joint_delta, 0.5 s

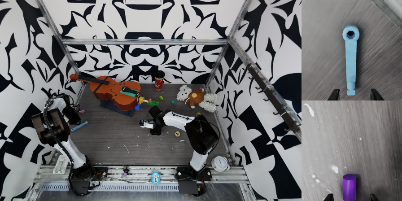R joints 38 102 62 -37 -10 -43, 262 -67 33, 7 27 -96, 99 -16 3, 36. L joints 27 109 80 -59 1 -99, 316 464 60, 1 0 -100, 80 60 1, 33. Camera -137 -39 897, 61 -1 -79, 0 -100 1

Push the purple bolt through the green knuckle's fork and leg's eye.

R504533491529501507499 L500500500500500500501
